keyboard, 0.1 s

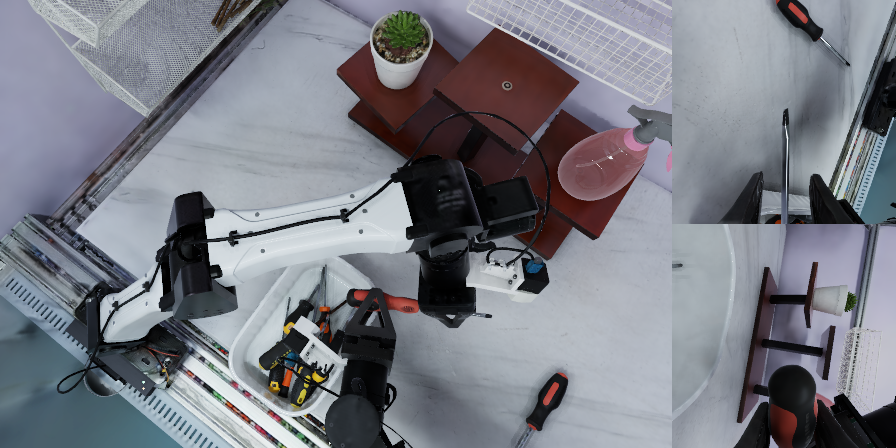R 58 612 85, 17 19 97, -7 -98 20, 29. L 162 596 72, 27 86 -44, -18 -40 -90, 34. Camera 759, 0 95 31, 100 0 0

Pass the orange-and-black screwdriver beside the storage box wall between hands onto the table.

R> x29 L> s1
